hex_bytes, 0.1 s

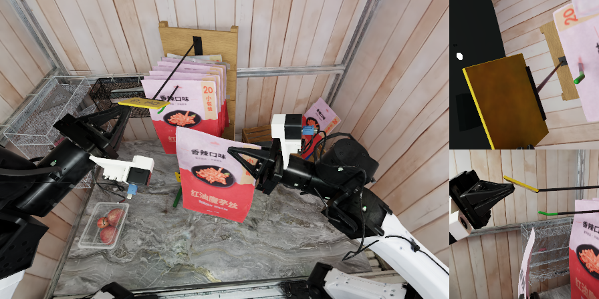R 16 315 275, -93 -20 29, 28 6 96, 3. L -181 241 302, 54 -22 81, -23 89 39, 2. Camera 858, -1 75 66, 100 1 0

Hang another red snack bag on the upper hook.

7F680889781A7FB801FFF800800800800800800FA9
